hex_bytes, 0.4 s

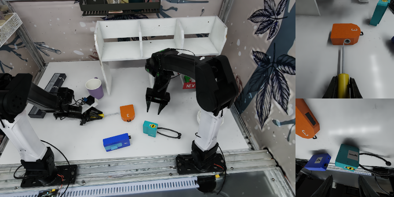R 20 593 440, -24 90 -36, 97 21 -12, 42. L -244 687 479, 85 50 17, 20 -1 -98, 19. Camera 712, 0 76 65, 100 1 0

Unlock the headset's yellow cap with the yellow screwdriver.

7A574862C9BF92C50BA45A2E87E6AF6997F895FFFF
